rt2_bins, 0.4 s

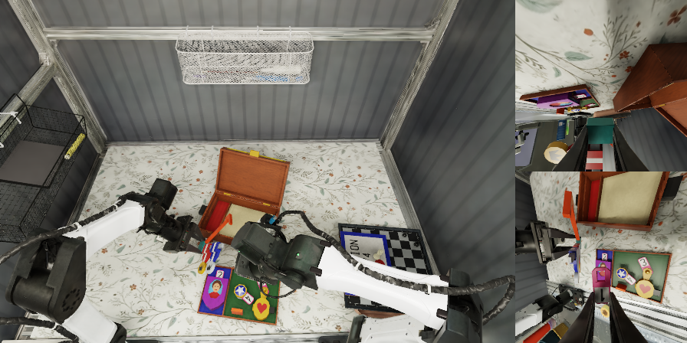R 165 -19 178, 35 44 -83, -12 -86 -50, 21. L 258 112 86, -9 -63 -77, 95 -28 12, 31. Camera -122 -49 882, 63 -1 -77, -2 -100 0

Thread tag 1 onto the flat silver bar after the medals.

0 132 140 134 136 128 120 255 128 128 128 128 128 128 255
